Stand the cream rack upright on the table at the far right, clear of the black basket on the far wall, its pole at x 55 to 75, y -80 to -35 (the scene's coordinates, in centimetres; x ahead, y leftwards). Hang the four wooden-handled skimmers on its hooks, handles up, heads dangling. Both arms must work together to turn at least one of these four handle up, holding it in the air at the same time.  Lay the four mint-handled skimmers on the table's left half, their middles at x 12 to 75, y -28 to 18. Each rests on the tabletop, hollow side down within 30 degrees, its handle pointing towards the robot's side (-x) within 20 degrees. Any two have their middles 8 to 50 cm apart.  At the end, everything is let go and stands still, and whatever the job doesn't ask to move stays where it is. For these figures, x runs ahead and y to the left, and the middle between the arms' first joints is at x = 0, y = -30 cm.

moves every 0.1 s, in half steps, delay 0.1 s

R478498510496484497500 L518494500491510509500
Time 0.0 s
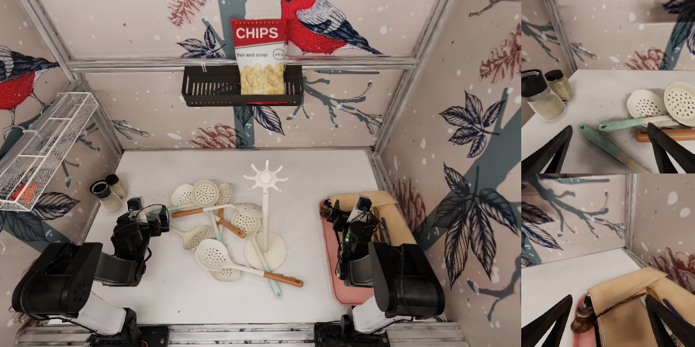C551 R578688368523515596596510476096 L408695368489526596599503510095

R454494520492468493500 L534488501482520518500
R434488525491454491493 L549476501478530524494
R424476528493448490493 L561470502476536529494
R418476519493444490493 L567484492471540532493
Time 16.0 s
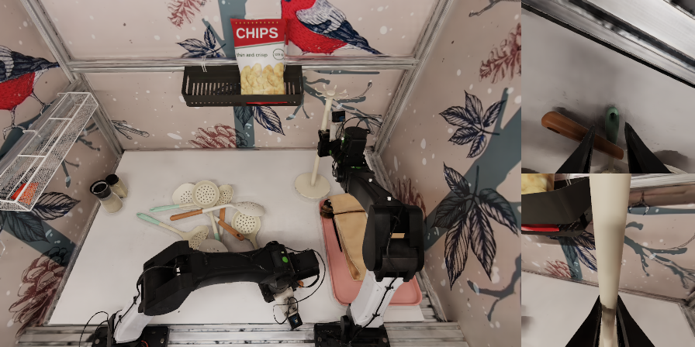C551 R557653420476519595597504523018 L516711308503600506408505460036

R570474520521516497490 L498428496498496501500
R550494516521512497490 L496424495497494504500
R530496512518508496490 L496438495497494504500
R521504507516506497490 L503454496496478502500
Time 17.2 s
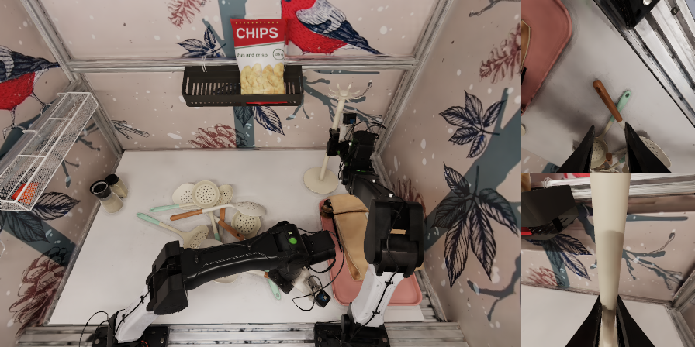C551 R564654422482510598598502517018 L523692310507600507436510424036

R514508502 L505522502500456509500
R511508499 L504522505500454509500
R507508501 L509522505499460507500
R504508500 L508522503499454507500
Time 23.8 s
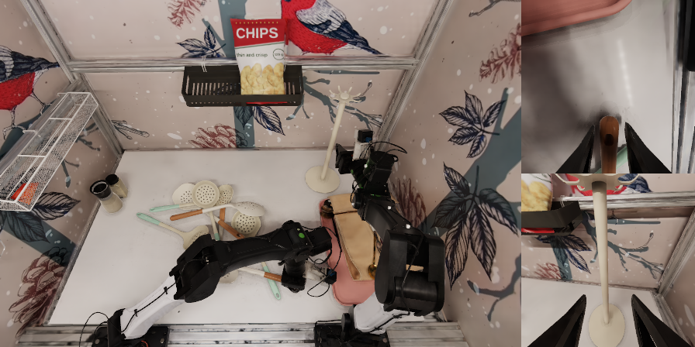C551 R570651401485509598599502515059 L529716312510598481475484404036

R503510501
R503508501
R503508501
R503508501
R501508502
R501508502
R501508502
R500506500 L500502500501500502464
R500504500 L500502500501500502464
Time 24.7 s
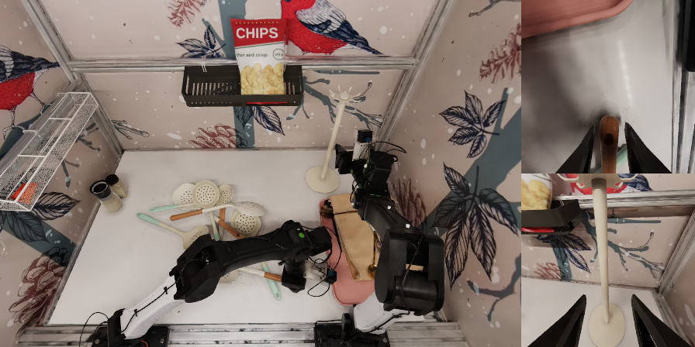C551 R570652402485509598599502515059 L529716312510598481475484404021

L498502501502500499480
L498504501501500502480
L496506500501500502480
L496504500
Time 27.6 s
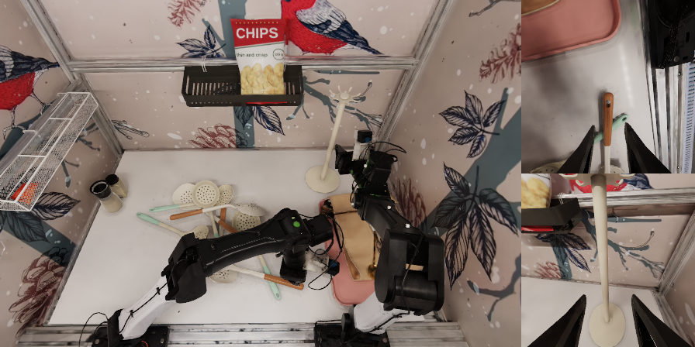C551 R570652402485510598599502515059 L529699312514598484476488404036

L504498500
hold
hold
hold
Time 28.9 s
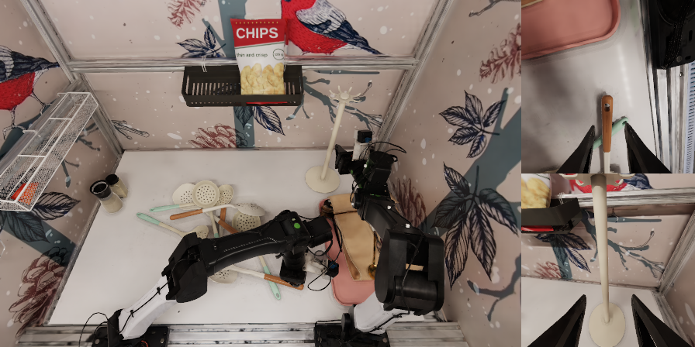C551 R570652402485510598599502515059 L527706311511597480476483404036

L503532501495502494500
L509522500498502492500
L509524496499502494500
L505528493
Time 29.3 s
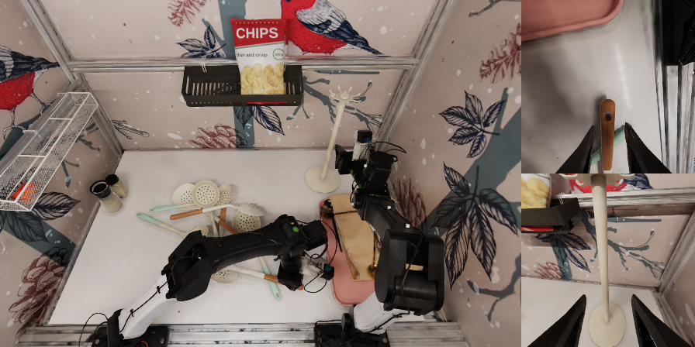C551 R570652402485510598599502515059 L527711311513597478475481405036

L505524493
L505524493
L501526493
L500530491
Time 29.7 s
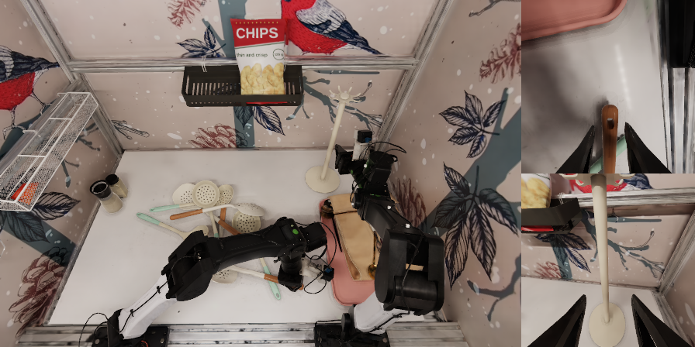C551 R570652402485510598599502515059 L528713312514597478475482405036

L498530492
L498526492
L498520492
L497514490
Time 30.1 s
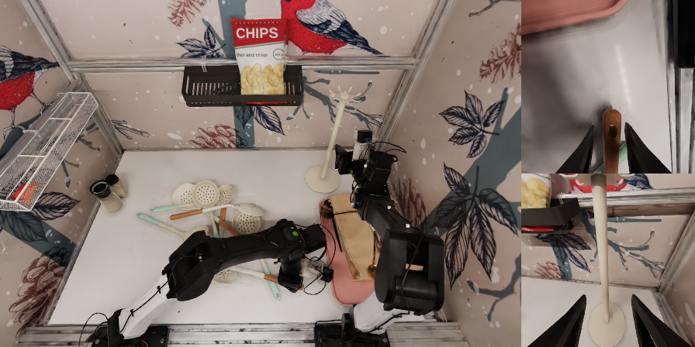C551 R570652402485510598599502515059 L528715312515596478475482405036

L497512490
L496512491
L496512491
L496510491
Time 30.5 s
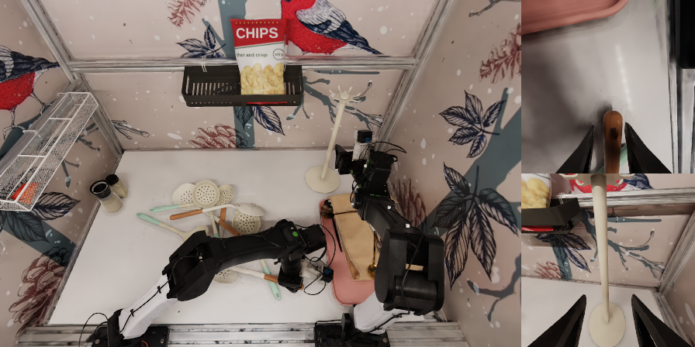C551 R570652402485510598599502515059 L528716311514596478475482405036

L498506492
L502502495
hold
hold
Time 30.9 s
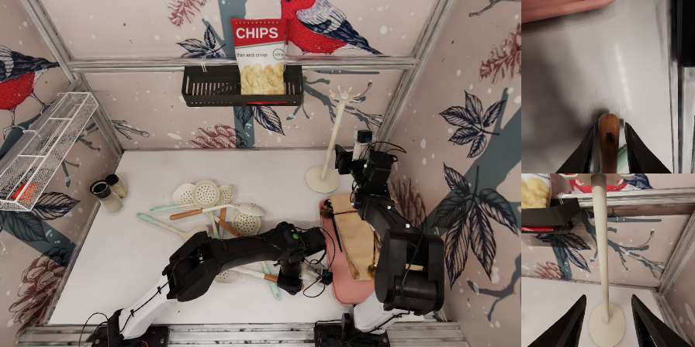C551 R570652402485510598599502515059 L528717310514596478474482405036

hold
L501498502500498500464
L501498502500498500464
L501498502500498500480
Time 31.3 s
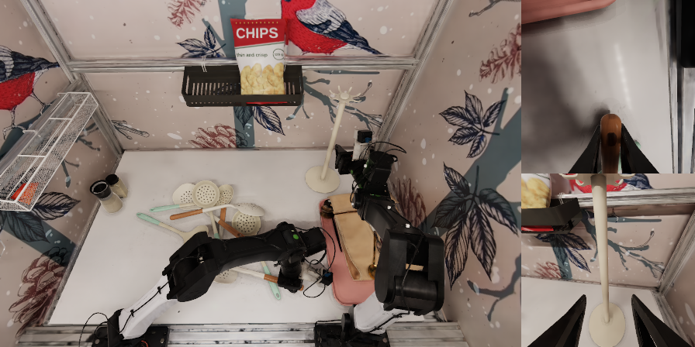C551 R570652402485510598599502515059 L528717310514596477474482405021

L499498503500500500480
L499498503500500500480
L498498501
L500498500
L500498500
L499498503
R495476480494490510491 L499470503
R489452463485480519491 L499442503
R483428437478472528494 L501416502
R478402417478468533500 L496404500
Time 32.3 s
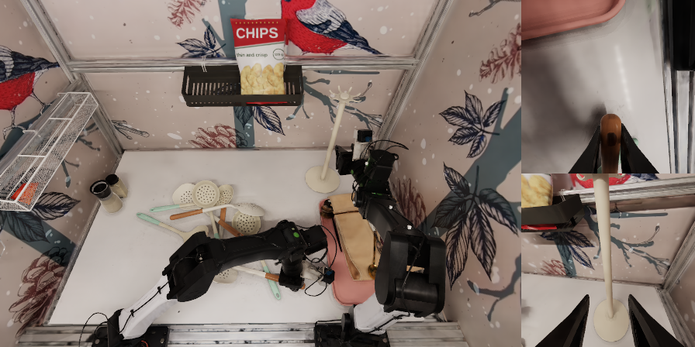C551 R569649399478515596597509521051 L530711311516596478474483405021

R467408400475466536500 L488402497499498503490
R459428391468464540500 L482404495496496506490
R452448381463464542500 L483404497493486499490
R450454373461464543500 L488406499491476491490
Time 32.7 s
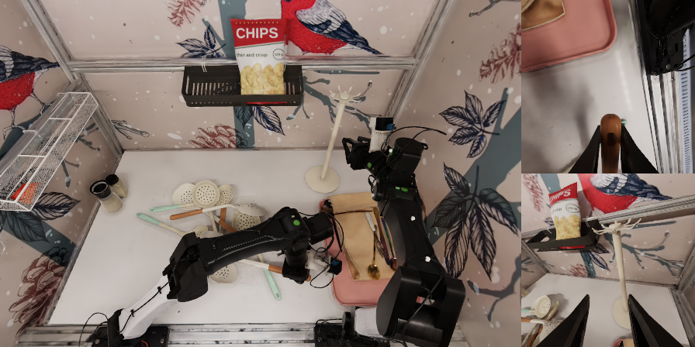C551 R566632385462517591591525533050 L532695312520596479475485404021

R449458380465468542500 L487426500488472488490
R451460388469472537500 L492416506489470481490
R452466396470474534500 L502402513493470472490
R466482425477482527500 L508412512499478474490
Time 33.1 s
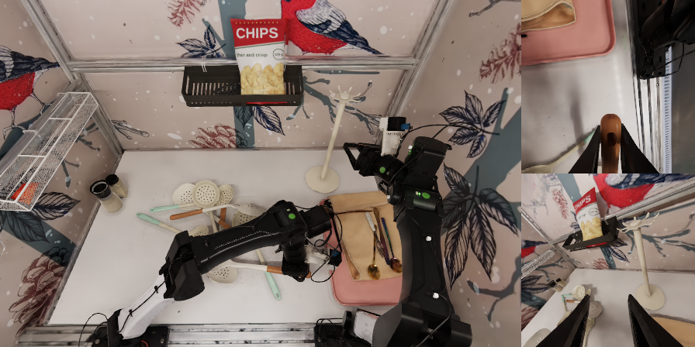C551 R560624370448520583581544540050 L530690311525594475488478403021

R468480424479484526500 L510414511498478472490
R465478419481484525500 L512418512496478473490
R462464407481482525500 L510414515493474472490
R468466424487486520500 L510420515497480475490
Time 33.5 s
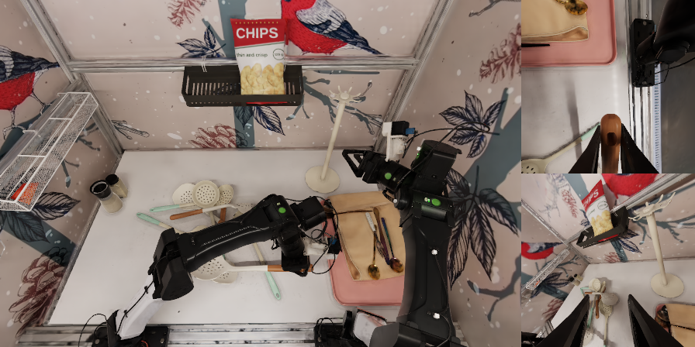C551 R557621360441521578573556540050 L532683312535590476496475403021

R465466423487484520500 L509412514496480473490
R464474420483484524500 L508408512494480470490
R461470410480484527500 L509400514493478468490
R468476424485486520500 L506412513497482470490
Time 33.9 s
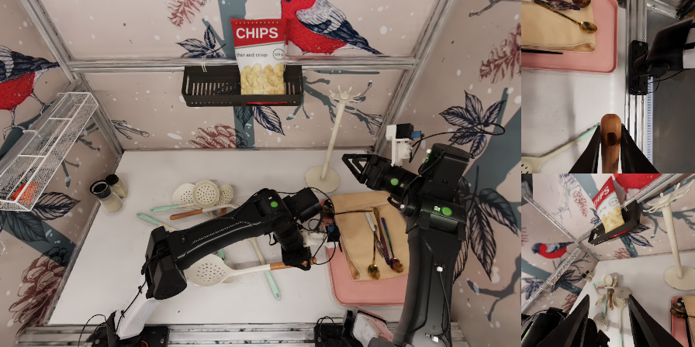C551 R553616352436520574566563541050 L533678313543587476503472404021

R464472420488486521500 L510406515496482469490
R460476417484484523500 L509404514494482470490
R456474408482484527500 L508396516492480466490
R464476426486486522500 L504408513495484471490
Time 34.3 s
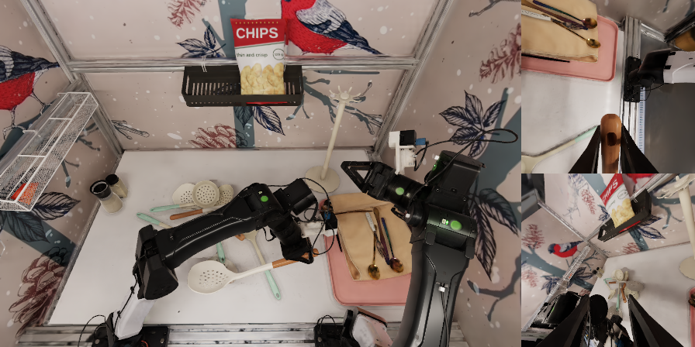C551 R548611341430517569557571540050 L534669316554581476510466407021

R463476423486486522500 L504400513496484469490
R459478420484486523500 L506394513492484466490
R454476409482484527500 L506386517491482462490
R462480425486486522500 L502400514496486469490
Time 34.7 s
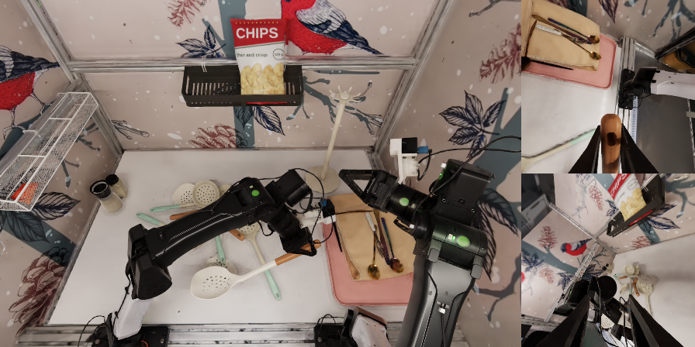C551 R544607331425514565549577540050 L535661318563574477515459410021

R473488449490490516500 L503390516492484466490
R484498472493492512500 L505378515490484461490
R490502485492494511500 L503380516490484461490
R494504487493496508500 L501364520490484456490
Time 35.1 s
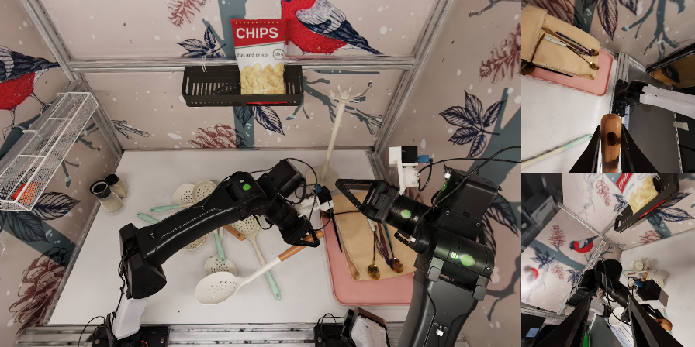C551 R541605325423512563545580540050 L537653320572566478519451415021

R495504489495496507500 L500356518486486453490
R496504491495498504500 L500370513489488459490
R497502495 L499366516487490455490
R498502496 L500356518486490453490
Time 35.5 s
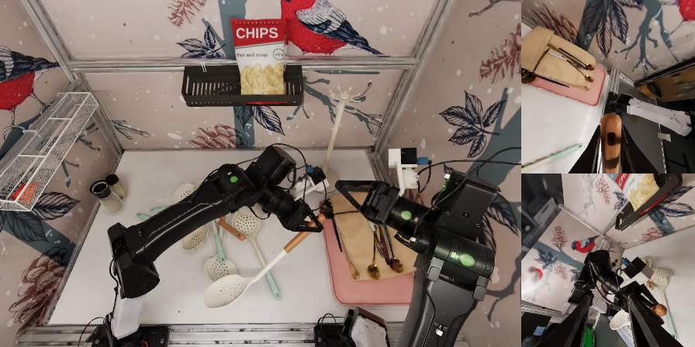C551 R540605324422512561542582538050 L537643324581554478518440422021

L496362515490492456490
L494352516490494452490
L494338514487496446490
L490352507494498452490
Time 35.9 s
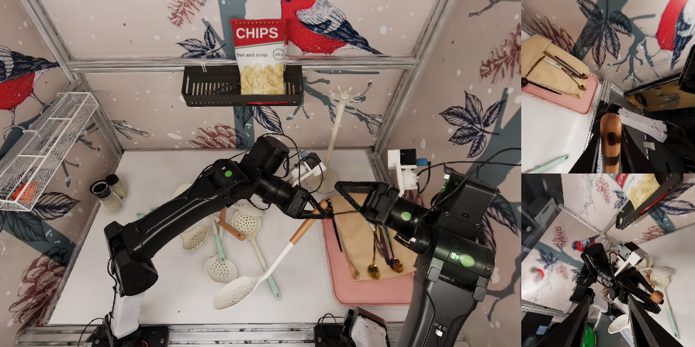C551 R540605323422511561542582538050 L539634328589540477514429431021

L487368500501498460490
L485364501497502457490
L486358507492502451490
L482368509494502456490
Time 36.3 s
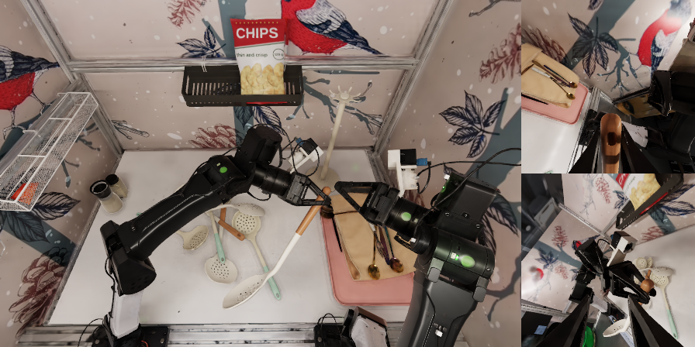C551 R540605323422511561542582539050 L540623330593526476506421438021

L481372511493504454490
L483380506493508457490
L484386503494510456490
L485410501499508465490
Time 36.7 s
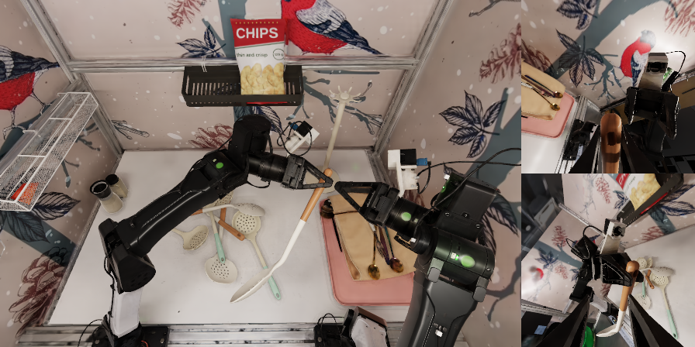C551 R540605323422511561542582539050 L539612333596509473492416446021

L487428504498510468490
L490440507497514470490
L491448513495514471490
L494458516496512473490
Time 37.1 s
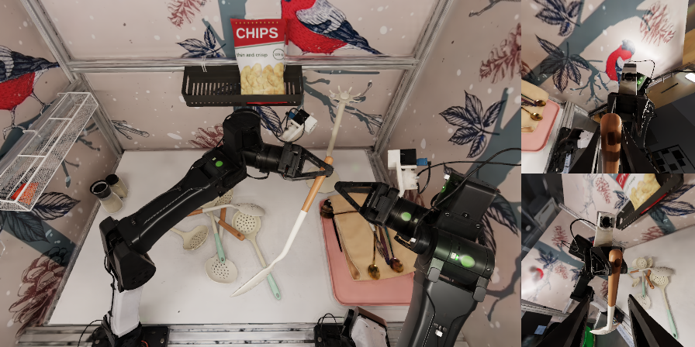C551 R540605323422511561542582539050 L539605334594497467480415451021

L493468512497514475490
L491472509499518476490
L488478508499522476490
L488482508500518478490
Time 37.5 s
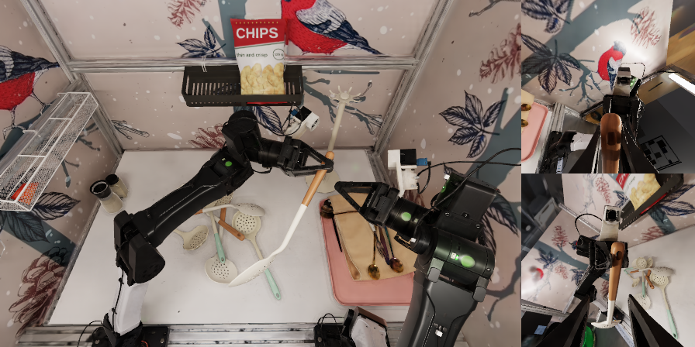C551 R540605323422511561542582539050 L540606337590488458470414459021

L486472502504512480490
L480456492509504482490
L478444486513500480490
L480446490514498482490
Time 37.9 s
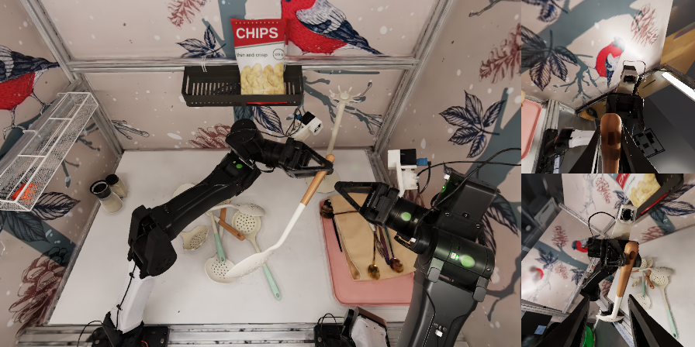C551 R540605323422511561542582539050 L540608338587485453466413464021

L481452493512496483490
L485460496509496487490
L490474498505496491490
L494482501502496495490
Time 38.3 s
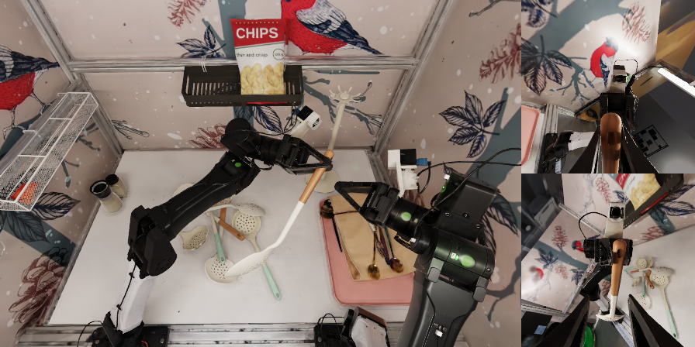C551 R540605323422511561542582539050 L539604337586483452461417461021

L496484500
L496486500
L496486500
L497488499
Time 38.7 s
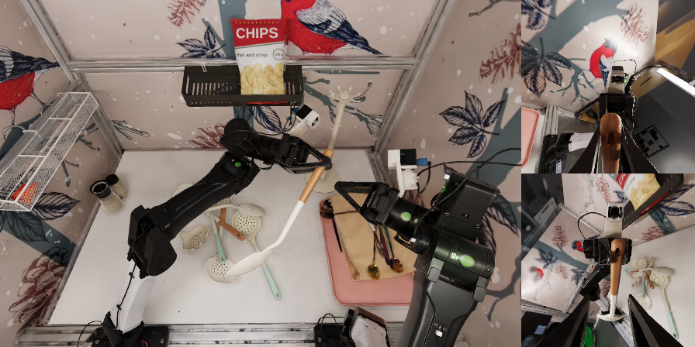C551 R540605323422511561542582539050 L539604337586482452461417460021

L496488497
L496490497
L496494497
hold
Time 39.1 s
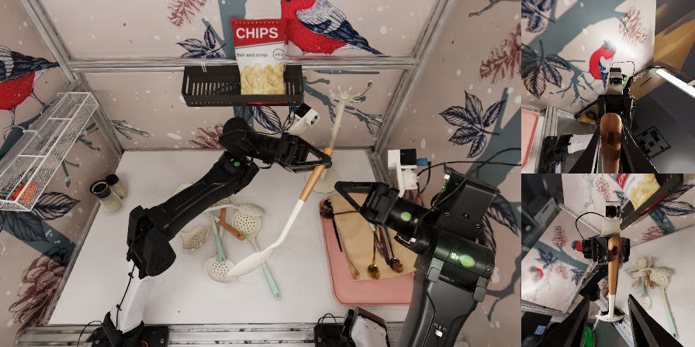C551 R540605323422512561542582539050 L538602337586481453460418460021

hold
L503506501
L503506501
L503506501
L503506501
L503506501
L503504501
L503504501
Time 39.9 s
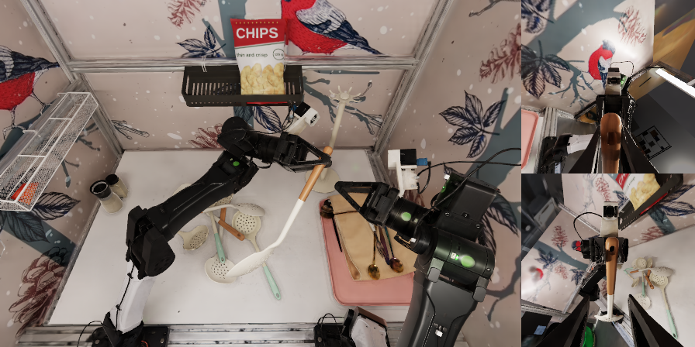C551 R540605323422512561542582539050 L538602337586481453460418460021

L501504502
hold
hold
R481504520501502502492
R466506536500504504492
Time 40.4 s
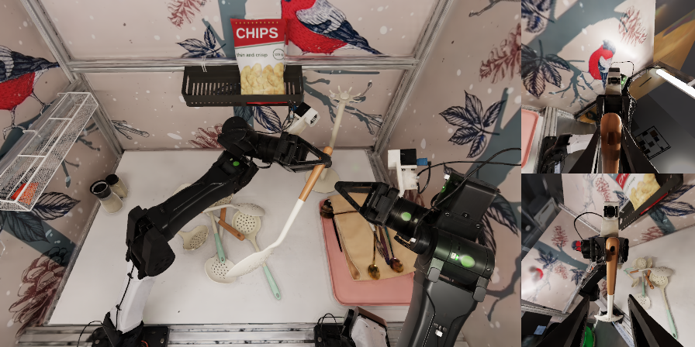C551 R540606324422512562543582538047 L538602337586481453460417460021

R459504549501506506500
R473482551507514505500
R492474544509518505500
R495480540506516504500
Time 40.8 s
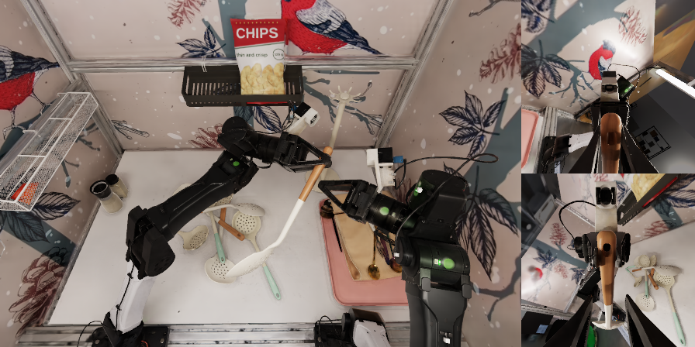C551 R533609329421511560540583538043 L538602337586481453460417460021

R491486533505512502500
R487492528503508501500
R488496526501506502500
R490498525501506502500
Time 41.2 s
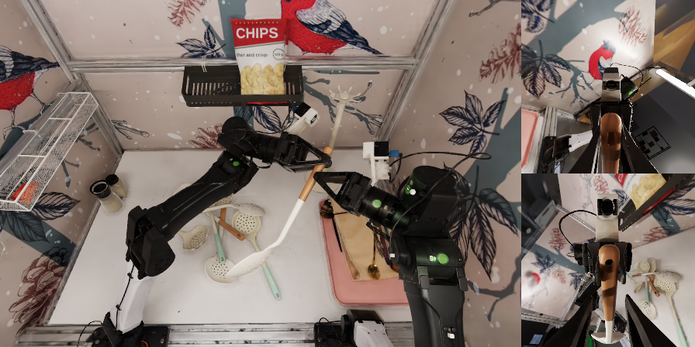C551 R531608332423510562541583537043 L538602337586481453460417460021

R488498521
R487496520
R488494517
R493494512
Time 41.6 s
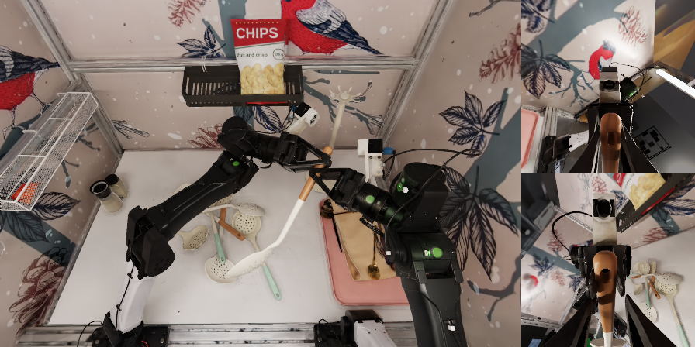C551 R529608335423511563541583537043 L538602337586481453460417460021

R497494508
R498494505
R496494502
R496494502
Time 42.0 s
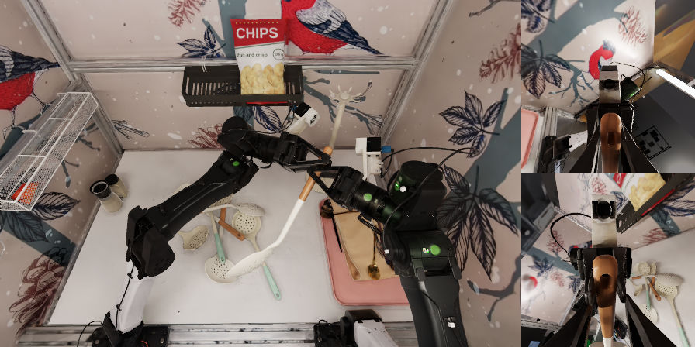C551 R529608336423510564542583537043 L538602337586481453460417460021

R496496502
R498496501
hold
hold
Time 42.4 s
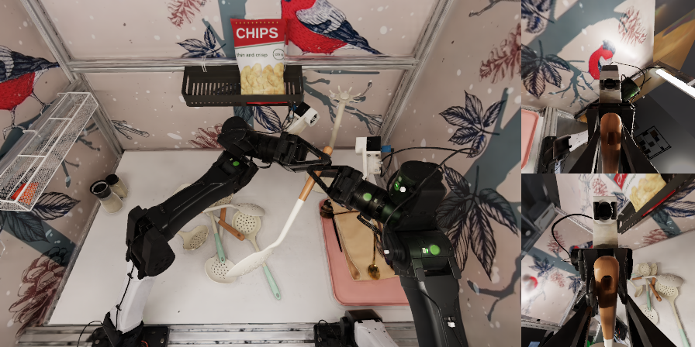C551 R528608336423510564541583537043 L538602337586481453460418460021

hold
hold
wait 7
R500500500500500500460
R500500500500500500460
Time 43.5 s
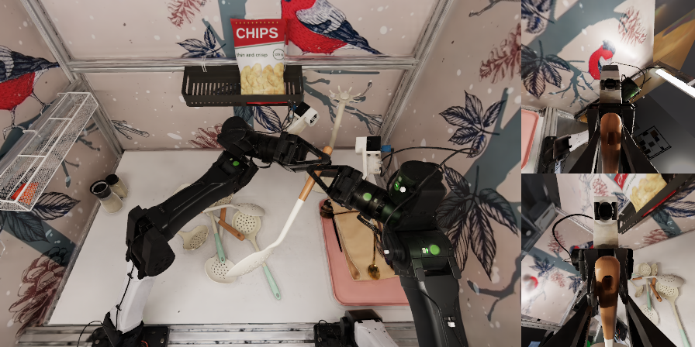C551 R528607336423509563541583537021 L538602337586481454460418460021

R500500500500500500479
R500500500500500500481
R500500500500500500481
R500500500500500500481
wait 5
R501502502512500492490 L501502497514500491490
R501504502523500482490 L498500496525500483490
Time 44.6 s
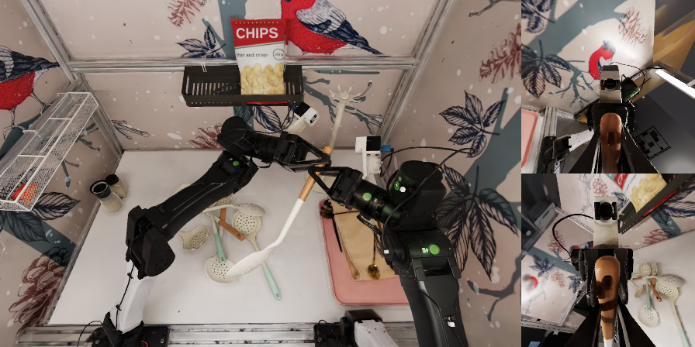C551 R528607336423509563541583538020 L538602337587481454460418460021

R502504504534500475490 L497500495535500476490
R504506505539502470490 L497500495542500471490
R505508506542502468490 L497500493544502468490
R508508507544504468490 L497500490546502467490
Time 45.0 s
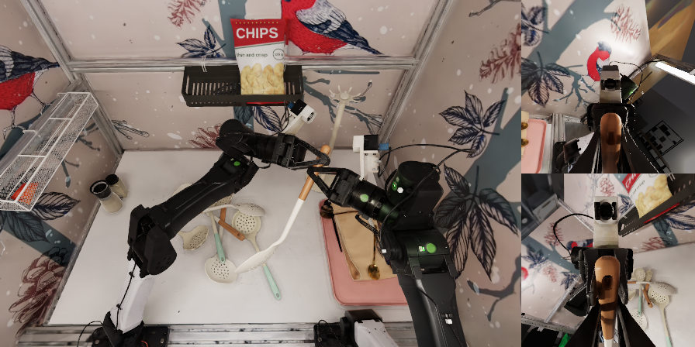C551 R528608337423508564548573549020 L537602338585479452453428449021

R507506505544504468490 L497498488547502468490
R507502505544502468490 L496496487549500468490
R507500505544502468490 L496496487549500468490
R508502507544502468490 L496500487548502466490
